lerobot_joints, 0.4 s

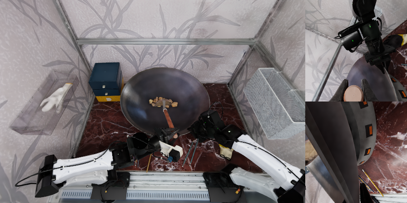R joints 34 59 44 -38 -9 94, 226 -127 163, 43 46 -78, -71 -36 -61, 6. L joints -70 53 38 13 -10 61, 138 -24 321, 47 -88 -5, -43 -18 -88, 19. Camera -117 70 881, 60 1 -80, 1 -100 -1
{"right_j1.pos": 33.9, "right_j2.pos": 59.1, "right_j3.pos": 44.4, "right_j4.pos": -37.5, "right_j5.pos": -9.1, "right_j6.pos": 94.3, "right_grip.pos": 6, "left_j1.pos": -70.2, "left_j2.pos": 53.3, "left_j3.pos": 38.4, "left_j4.pos": 12.6, "left_j5.pos": -10.1, "left_j6.pos": 61.2, "left_grip.pos": 22}

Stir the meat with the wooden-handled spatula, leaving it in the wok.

{"right_j1.pos": 33.9, "right_j2.pos": 59.1, "right_j3.pos": 44.4, "right_j4.pos": -37.5, "right_j5.pos": -9.1, "right_j6.pos": 94.3, "right_grip.pos": 0, "left_j1.pos": -72.0, "left_j2.pos": 53.9, "left_j3.pos": 27.9, "left_j4.pos": 24.3, "left_j5.pos": -11.4, "left_j6.pos": 59.0, "left_grip.pos": 0}
